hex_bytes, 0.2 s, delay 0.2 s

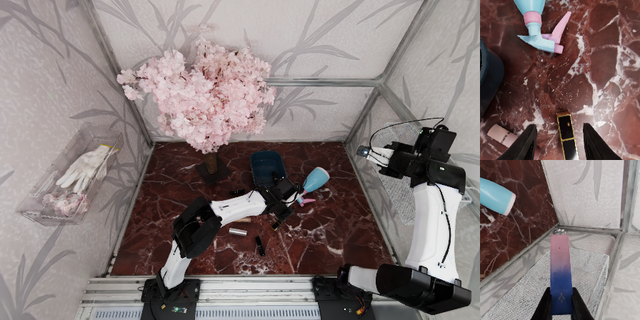R 475 520 447, 11 62 78, 24 -78 58, 19. L 193 796 383, 45 85 27, 54 -2 -84, 46. Camera 889, 1 78 63, 100 -1 0

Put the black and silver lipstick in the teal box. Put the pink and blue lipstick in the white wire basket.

61792C8B775176977DFFF7A780E85B8277BE7FD831
